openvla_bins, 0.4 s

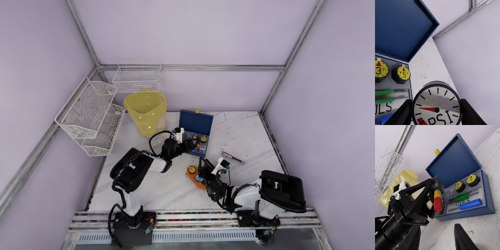R 87 187 814, -24 -71 67, 63 41 66, 40. L 43 94 900, 80 -35 49, 45 -20 -87, 52. Camera 901, 2 -64 -77

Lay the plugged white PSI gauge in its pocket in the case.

129 128 128 128 128 128 108 113 114 146 133 94 171 28
